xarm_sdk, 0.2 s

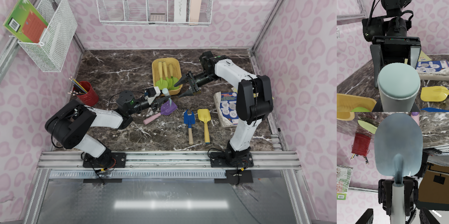R 288 -54 182, -24 89 -39, -90 -35 -24, 52. L 257 1 195, 39 -92 3, -89 -39 -23, 23. Camera -185 -8 877, 46 0 -89, 0 -100 -1
right.set_servo_cartesian([287.6, -53.9, 181.6, -148.8, 62.5, -40.4])
right.set_gripper_position(473)
left.set_servo_cartesian([256.6, 1.0, 195.3, -83.0, -76.6, -163.6])
left.set_gripper_position(205)

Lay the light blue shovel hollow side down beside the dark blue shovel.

right.set_servo_cartesian([280.6, -33.8, 168.0, -148.4, 62.1, -40.1])
right.set_gripper_position(474)
left.set_servo_cartesian([256.4, 0.1, 197.0, -81.9, -76.5, -164.4])
left.set_gripper_position(0)
